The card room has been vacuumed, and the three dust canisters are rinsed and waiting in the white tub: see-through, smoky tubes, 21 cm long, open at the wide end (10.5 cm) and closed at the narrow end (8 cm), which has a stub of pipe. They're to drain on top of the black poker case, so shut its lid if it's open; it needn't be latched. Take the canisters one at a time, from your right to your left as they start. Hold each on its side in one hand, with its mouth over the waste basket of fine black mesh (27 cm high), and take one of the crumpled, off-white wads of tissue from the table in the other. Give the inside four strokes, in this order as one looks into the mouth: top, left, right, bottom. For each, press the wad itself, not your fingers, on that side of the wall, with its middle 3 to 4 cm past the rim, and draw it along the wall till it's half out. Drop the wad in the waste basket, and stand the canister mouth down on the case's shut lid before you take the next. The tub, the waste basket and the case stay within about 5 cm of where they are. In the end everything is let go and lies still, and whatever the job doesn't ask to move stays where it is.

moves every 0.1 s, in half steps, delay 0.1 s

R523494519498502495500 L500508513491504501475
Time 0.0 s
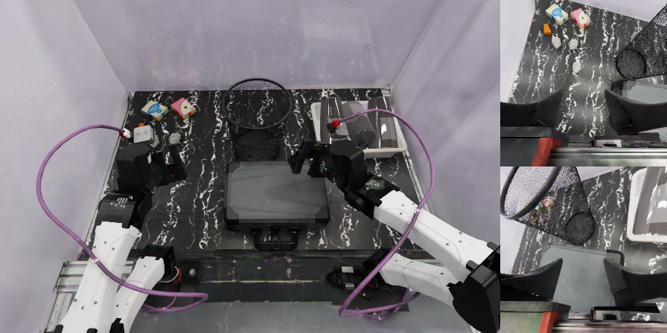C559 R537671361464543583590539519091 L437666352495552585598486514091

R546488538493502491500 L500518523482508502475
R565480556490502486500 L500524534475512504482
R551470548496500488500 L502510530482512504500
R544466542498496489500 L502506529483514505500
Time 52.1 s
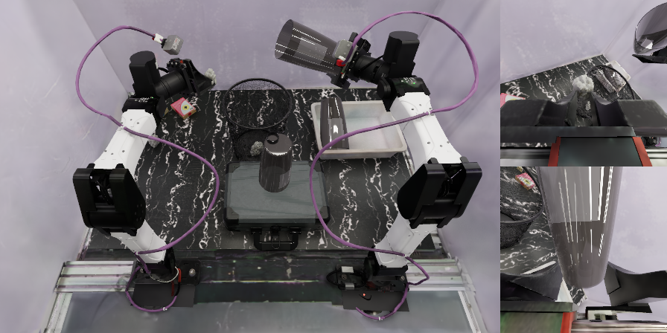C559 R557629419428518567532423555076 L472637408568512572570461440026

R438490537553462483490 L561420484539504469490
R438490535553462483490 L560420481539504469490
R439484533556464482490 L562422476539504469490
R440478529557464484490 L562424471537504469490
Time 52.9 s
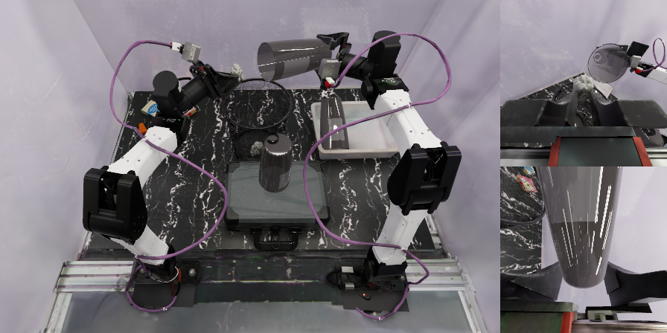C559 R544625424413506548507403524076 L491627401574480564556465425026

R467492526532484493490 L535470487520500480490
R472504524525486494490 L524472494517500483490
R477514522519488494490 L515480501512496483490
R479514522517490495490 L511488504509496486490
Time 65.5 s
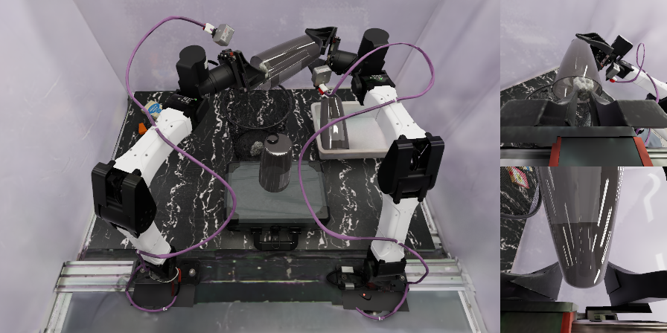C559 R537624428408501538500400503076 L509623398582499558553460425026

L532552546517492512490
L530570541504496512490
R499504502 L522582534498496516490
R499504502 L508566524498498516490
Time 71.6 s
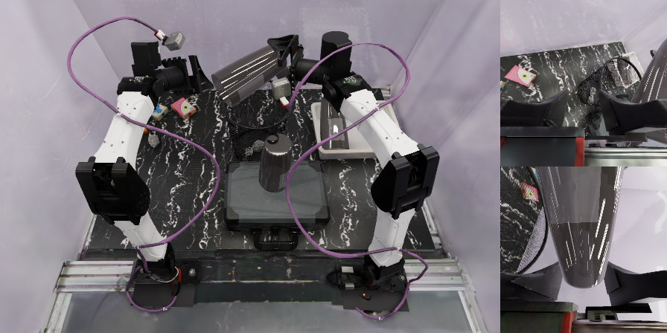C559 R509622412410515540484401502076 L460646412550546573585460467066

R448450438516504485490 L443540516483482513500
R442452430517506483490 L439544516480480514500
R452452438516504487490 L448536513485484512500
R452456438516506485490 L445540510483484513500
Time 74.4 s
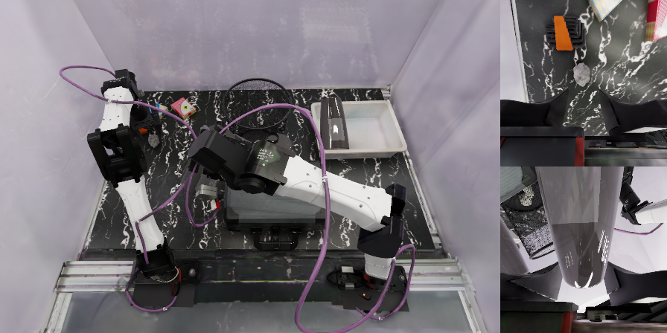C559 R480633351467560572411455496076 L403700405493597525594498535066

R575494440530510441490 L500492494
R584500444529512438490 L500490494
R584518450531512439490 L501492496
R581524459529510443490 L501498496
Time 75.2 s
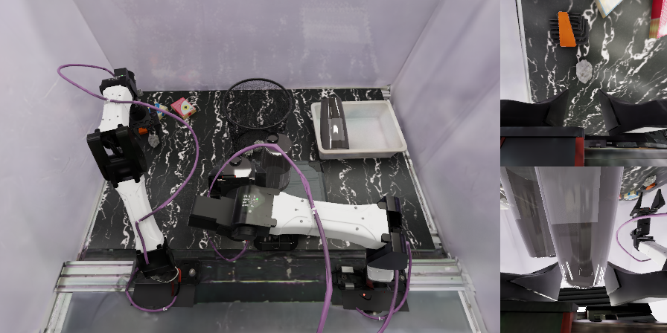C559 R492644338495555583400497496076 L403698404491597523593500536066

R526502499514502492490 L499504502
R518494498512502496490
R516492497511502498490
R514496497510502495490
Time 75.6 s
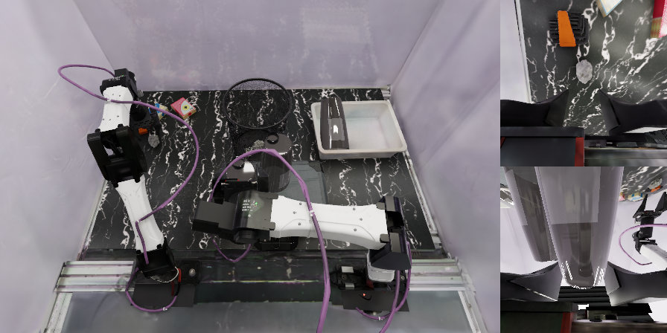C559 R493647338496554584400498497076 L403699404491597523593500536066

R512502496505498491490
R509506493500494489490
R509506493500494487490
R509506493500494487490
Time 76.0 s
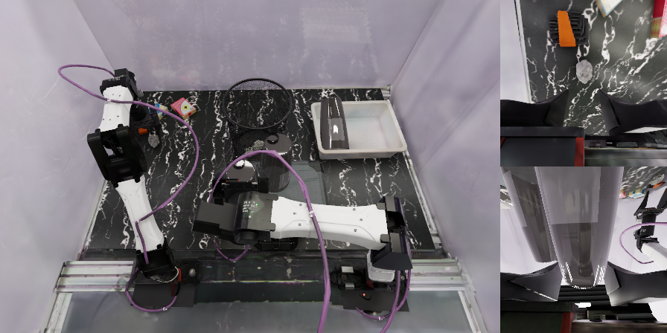C559 R493647338496553585400497497076 L403699404491597523593500536066

R509506493498496487490
R511506493498496487490
R511506493498496487490
R509506493498496487490
R509506493498496487490
R511506493500496489490
R510506495500496489490
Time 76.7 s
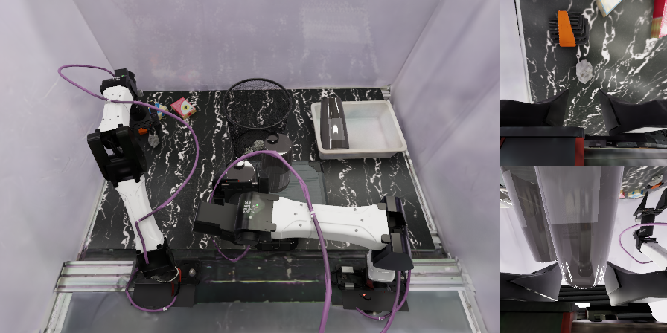C559 R493647338495553585400497496076 L403699404491597523593500536066

R508506496500498489490
R503506499499500491490
R500506500498500493490
R499506502
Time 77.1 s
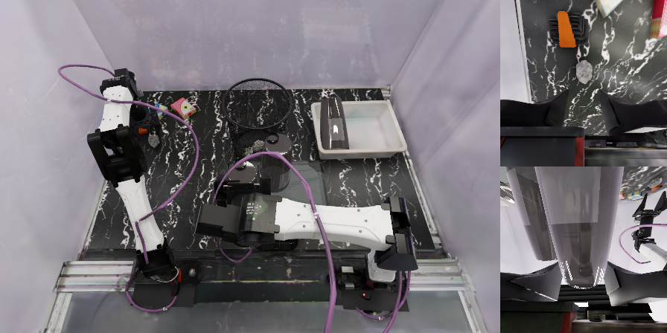C559 R494646337496553585400500495076 L403699404491597523593500536066

R497506501
R497506501
R497506503
R495508502
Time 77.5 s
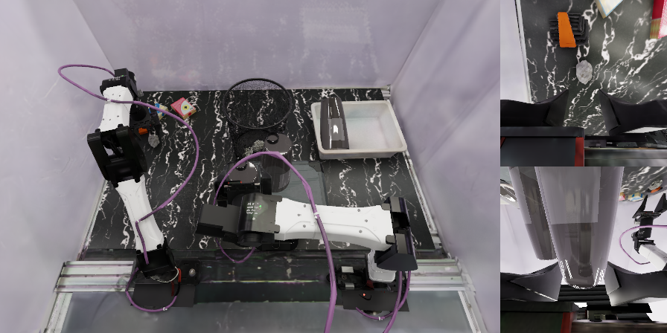C559 R494646337496553585400501495076 L403699404491597523593500536066

R495506502
R497506503
R497508501
R497508501
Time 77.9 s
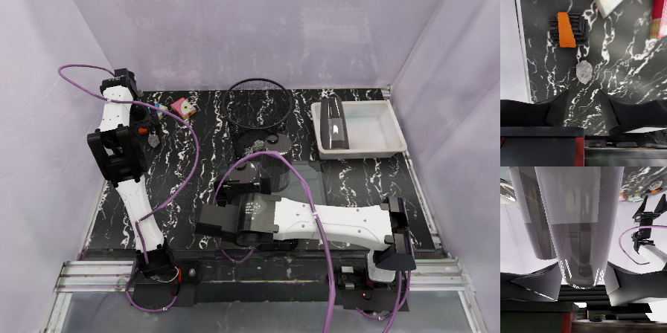C559 R494646337496553585400502495076 L403699404491597523593500536066

R497508501
R499508502500500500516
R499508502500500500516
R499508502500500500515
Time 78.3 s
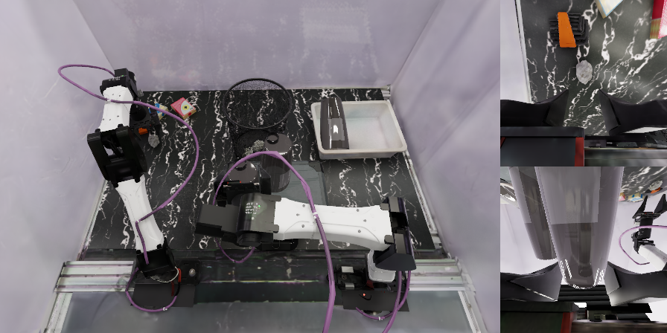C559 R494648337497554584400504494089 L403699404491597523593500536066

R500494500
R502476501504502512500
R504472501504502512500
R503472503504502512500
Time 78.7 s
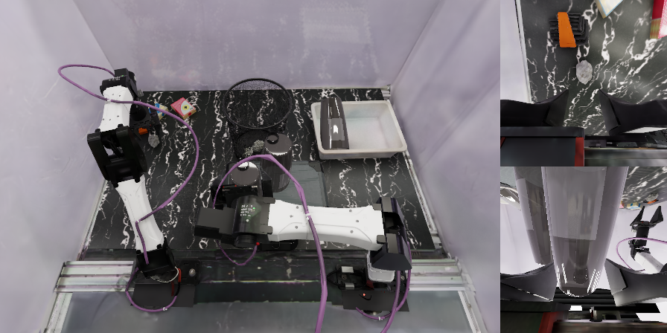C559 R494651337499555584400507494091 L403699404491597523593500536066

R503448497506504513500
R505422493506504513500
R504396482505504515500
R504392472507504511500
R493406472506504517500
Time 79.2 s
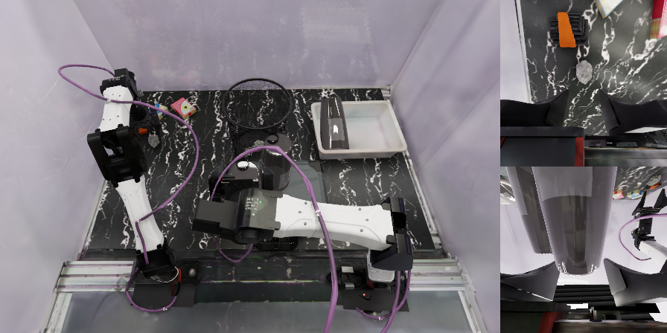C559 R494636336493554584400495495091 L403699404491597523593500536066

R478420477507506522500
R472436496508512531500
R469440508509514539500
R471452515510516544500
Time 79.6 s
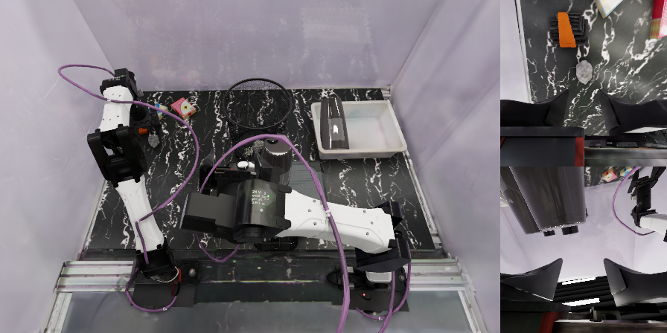C559 R489623334486550585403477497091 L403699404491597523593500536066

R473456522509516546500
R472458530509518552500
R471460538507520556500
R478468549505522557500
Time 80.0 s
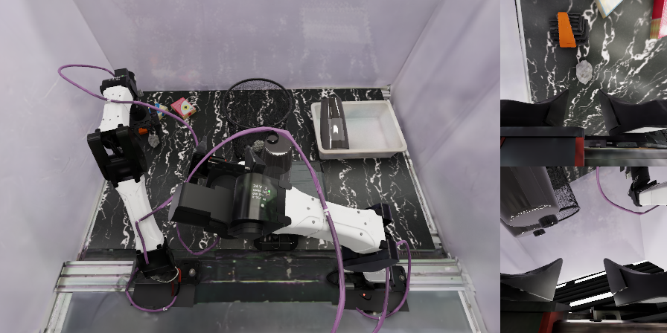C559 R486617336480545587410457501091 L403699404491597523593500536066

R479470556504524559500
R484480560501522560500
R486484563499522561500
R496492569497522561500
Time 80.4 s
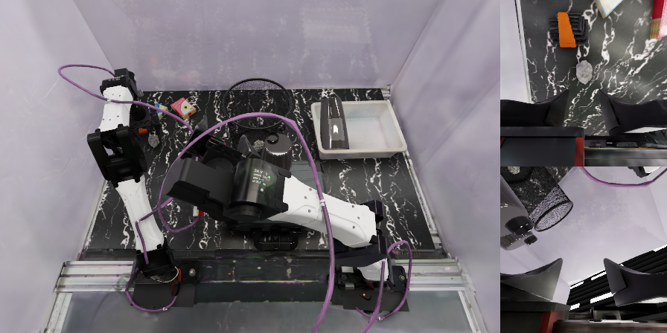C559 R484613344479539590423437510091 L403699404491597523593500536066

R504492572495522560500
R513494575494522562500
R523490577493524566500
R532490576493524566500
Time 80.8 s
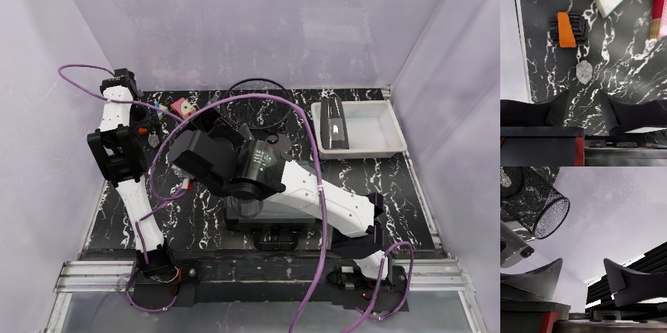C559 R487613356483536591441422520091 L403699404491597523593500536066

R542484573494524570500
R546488572494524570500
R551492570492524569500
R536486547495516556500
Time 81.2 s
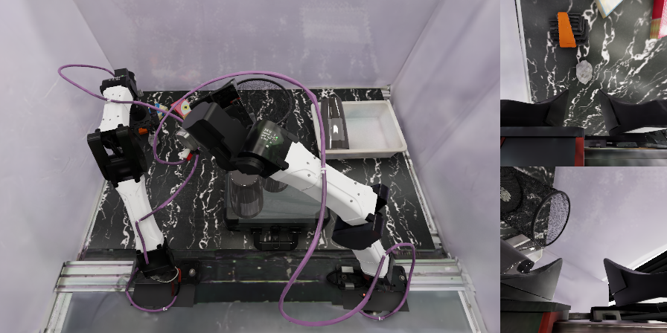C559 R495614368488536592465411530091 L403699404491597523593500536066

R537490545495516554500
R539496544495516556500
R532494535497512548500
R544494544496518552500
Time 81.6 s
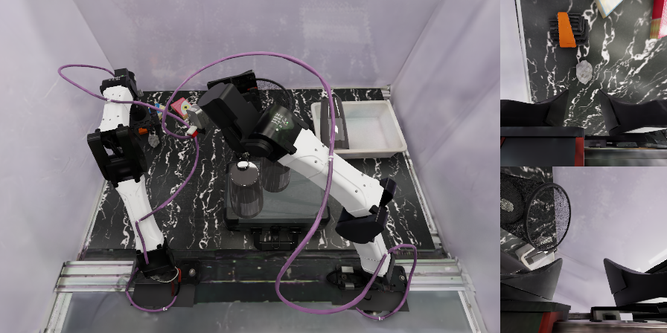C559 R502617375491538592483408537091 L403699404491597523593500536066

R549494548495520556500
R536494536497514548500
R545498540495518549500
R550502537494518551500
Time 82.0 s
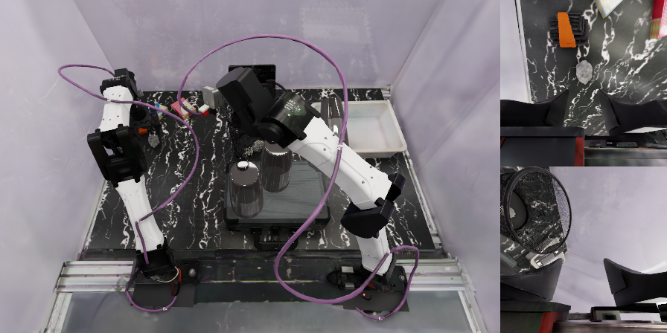C559 R511619382495540591502409541091 L403699404491597523593500536066

R538498529496514547500
R552504534494518547500
R554508533492520550500
R540508525492516544500
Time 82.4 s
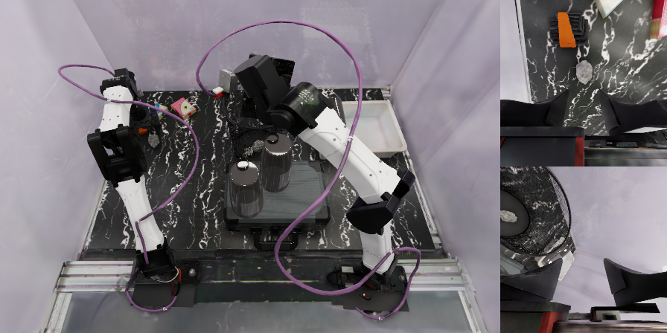C559 R519621387497544590521412543091 L403699404491597523593500536066

R549516529490518545500
R552522527489520547500
R538518518492514540500
R550520520491518542500
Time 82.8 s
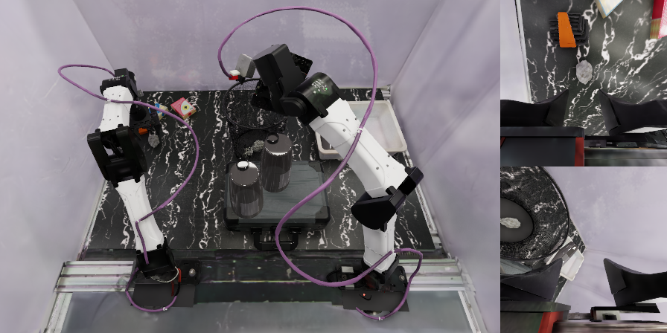C559 R528626393500549587540420544091 L403699404491597523593500536066

R550522520490520545500
R537514516494516540500
R546520519491520543500
R549528518488522545500
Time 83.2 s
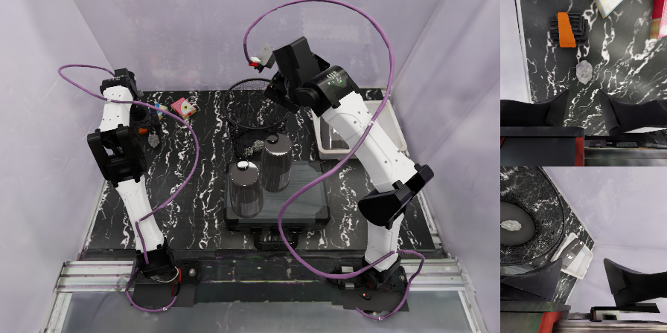C559 R537630396503553585555429543091 L403699404491597523593500536066

R534520512492516540500
R543526516491520542500
R545530516490522545500
R552534521490526552500
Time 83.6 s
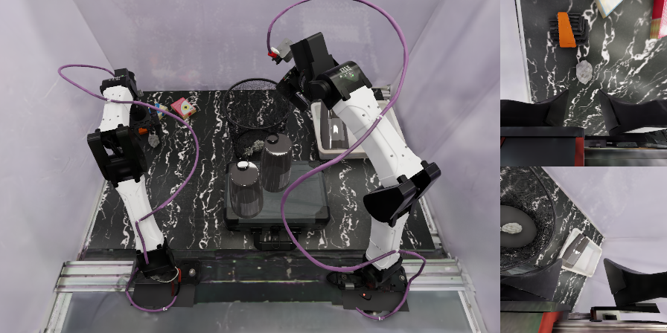C559 R545636398503560580570441541091 L403699404491597523593500536066

R561540524488530555500
R539526516493520542500
R526528516495518543500
R521530518495518543500
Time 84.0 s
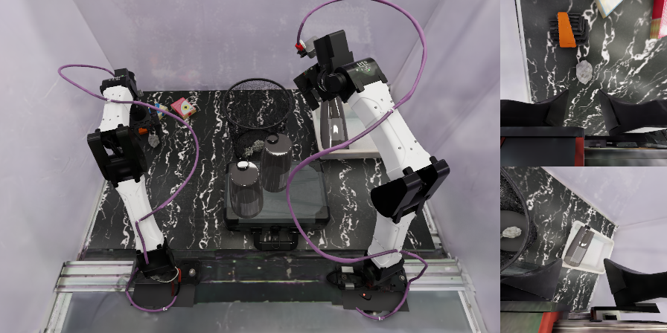C559 R557644401505567574584457532091 L403699404491597523593500536066

R515524518496516539500
R525532526496520539500
R527544531495522538500
R519552530493518536500
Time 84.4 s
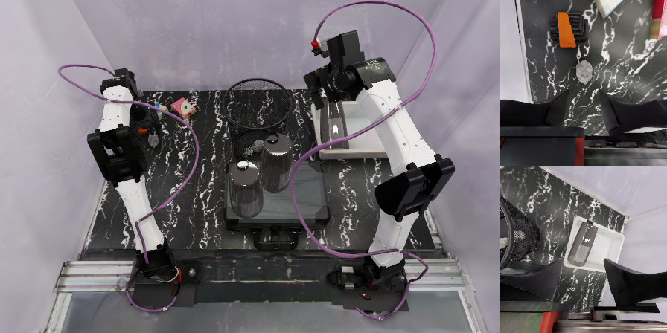C559 R562649402503571570593472525091 L403699404491597523593500536066

R525560537492522540500
R527568544491524542500
R517564542493520538500
R519572547493520536500
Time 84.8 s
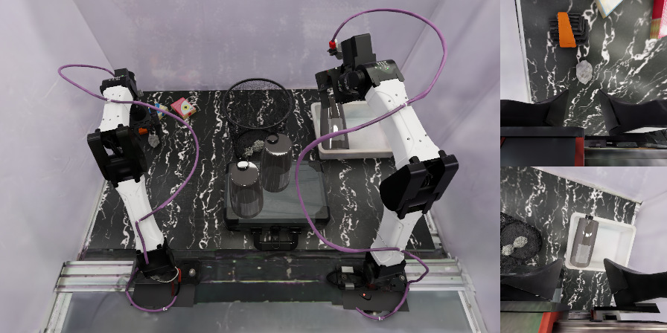C559 R569657405501575566598487514091 L403699404491597523593500536066

R516572550494520534500
R514566554497518533500
R511562557499514525500
R502554554504510518500
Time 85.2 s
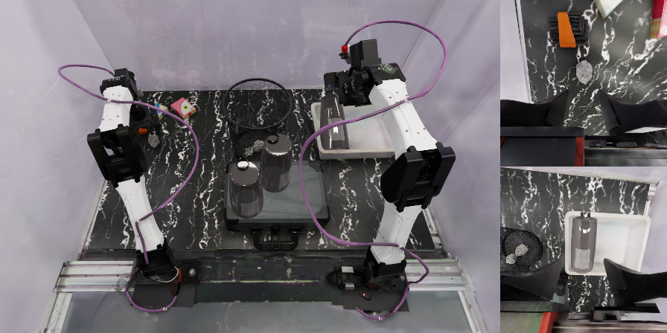C559 R574666409499579562600498504091 L403699404491597523593500536066

R492542550505504515500
R488534545506502513500
R491528543507502511500
R494524540505502508500
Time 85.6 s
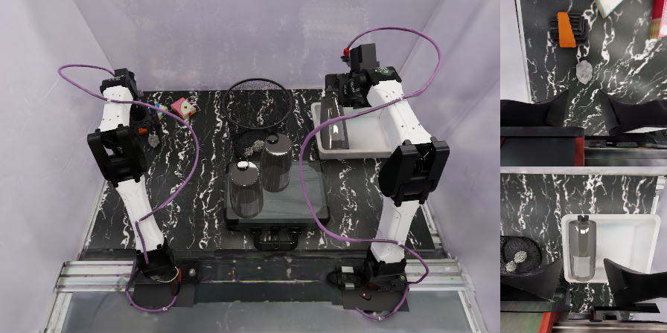C559 R574672413498579561600501502091 L403699404491597523593500536066

R496520539505502508500
R497518537505502508500
R498514540508502507500
R498506540510502508500
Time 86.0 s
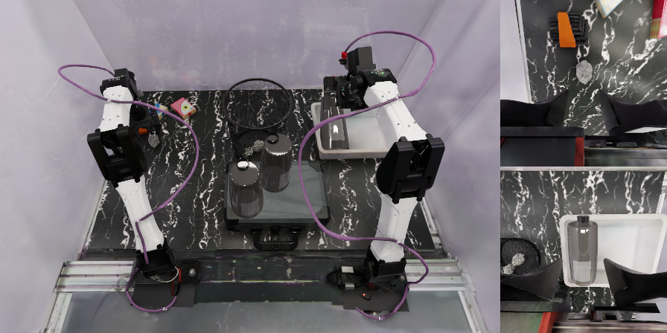C559 R574676414498580560600501501091 L403699404491597523593500536066

R497498537512500509500
R497496533510500508500
R495496530510500508500
R494496528508500507500
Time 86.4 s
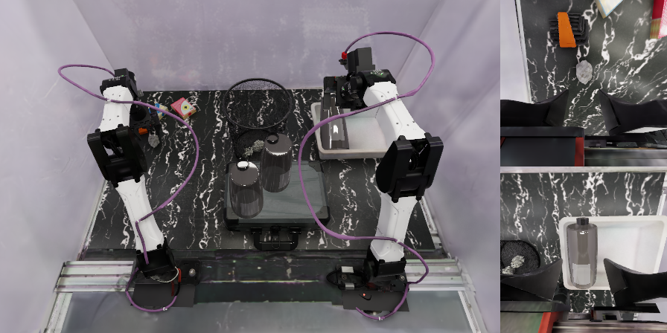C559 R575676415498579561600502501091 L403699404491597523593500536066

R494496528508500507500
R495496526508500507500
R496498524506500506500
R498496516505500504500
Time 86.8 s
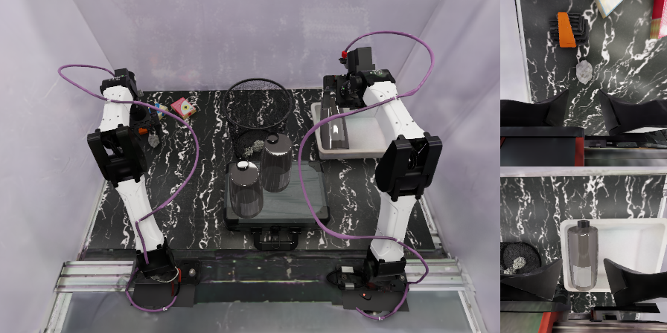C559 R574676418497578562600504501091 L403699404491597523593500536066

R498496510
R499494504
hold
hold
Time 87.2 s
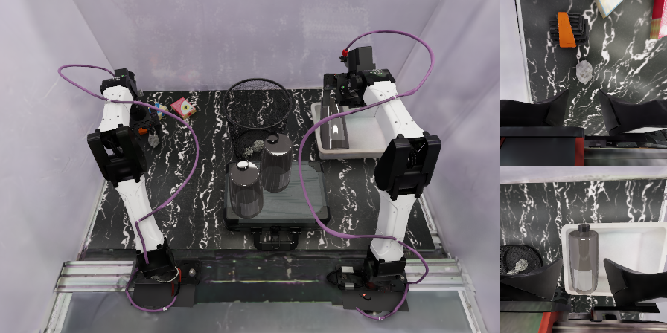C559 R574676419496577564600505501091 L403699404491597523593500536066

hold
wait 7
R500524517501496498500 L502524505501496498500
R502542535499492497500 L504544508499492497500
R502556548499490496500 L505558510499488497500
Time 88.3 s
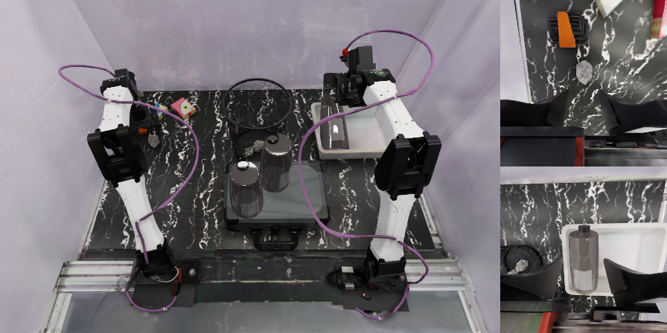C559 R574677420495577564600505501091 L403701404492597522593500536066

R505548540499492496500 L502544513503490499500
R502542530501494498500 L497546520503492499500
R501524526503494499500 L494546521
R499514532507496498500 L491546524504496501500
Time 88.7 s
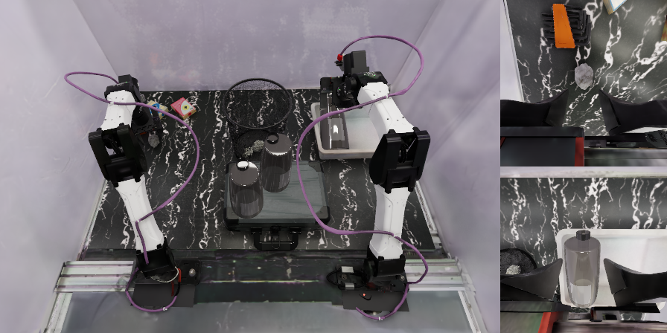C559 R574685425495579562600504503091 L403706404492597522592499539066

R498514529507496498500 L492538521
R500522523 L495524515
R499522521 L496516511
R499522521 L497514508
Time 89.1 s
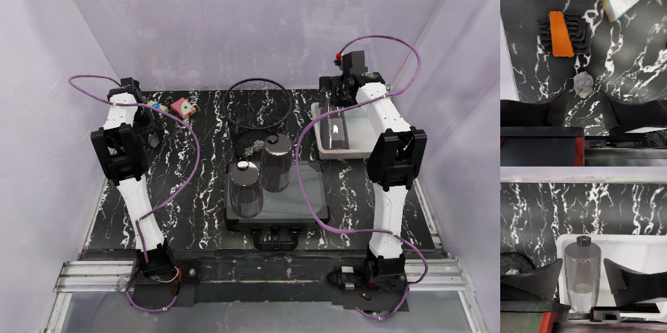C559 R574686427495578563600504503091 L402709406491597523592499539066

R498520523 L499514504500500500500
R498518523 L499514504
R498516523 L499514502
R498514516502498501500 L500512500
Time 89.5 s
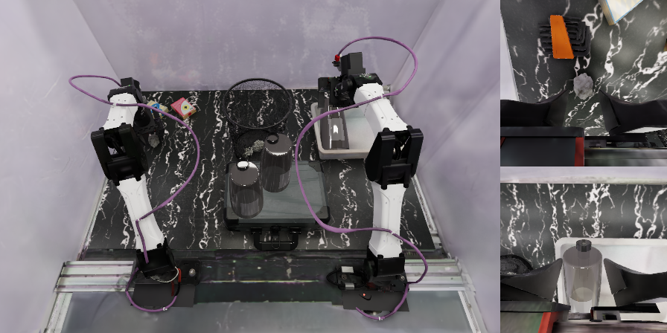C559 R573689430495577563600504503091 L402710407491597523592499539066

R498510512501500503500 L500506500
R497508508
R498504506
R499506504
